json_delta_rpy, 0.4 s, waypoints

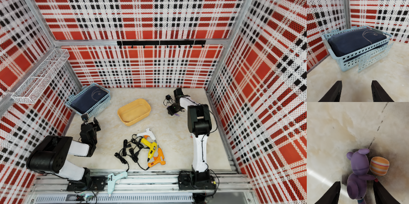R 490 -218 19, 29 20 -93, 55 -84 -1, 52. L 353 349 116, 90 37 -22, 38 -93 -1, 44. Camera -126 -69 881, 64 0 -77, -1 -100 0

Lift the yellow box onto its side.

{"right": {"position": {"x": -25.1, "y": -9.6, "z": 49.2}, "rotation": {"roll": -0.4, "pitch": 1.0, "yaw": 0.0}, "grip": 0.61}, "left": {"position": {"x": -1.1, "y": -29.3, "z": 2.9}, "rotation": {"roll": -8.4, "pitch": 13.3, "yaw": 1.5}}}
